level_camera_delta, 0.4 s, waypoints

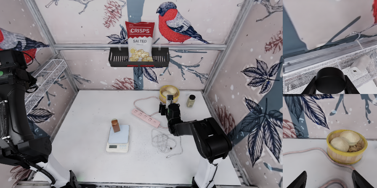R 168 682 577, -5 25 97, 100 0 5, 74. L -564 392 436, -70 59 40, 37 -17 91, 42. Camera 802, -1 71 70, 100 1 0

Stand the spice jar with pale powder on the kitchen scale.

R578504498497499499501 L500501500500500500458
